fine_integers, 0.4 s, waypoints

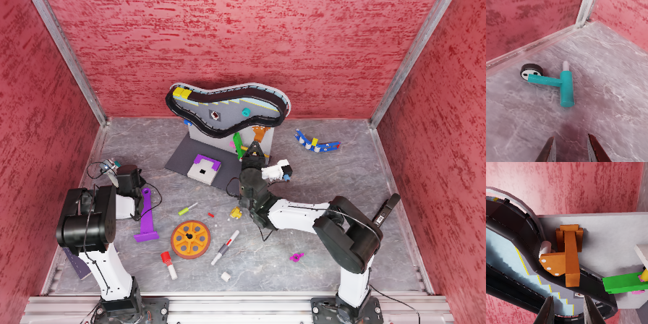R 425 -42 232, 99 -11 0, 0 1 -100, 25. L 431 412 48, 75 45 -49, 62 -73 28, 29. Camera -132 21 962, 57 -3 -82, -1 -100 3
42537,-4185,23210,-11471,12976,-12856,2502,43095,41221,4836,-23855,-10996,-15186,2864

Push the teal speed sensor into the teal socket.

42543,-4194,23209,-11454,12986,-12843,2462,43835,42274,4516,-23594,-11081,-15223,2976
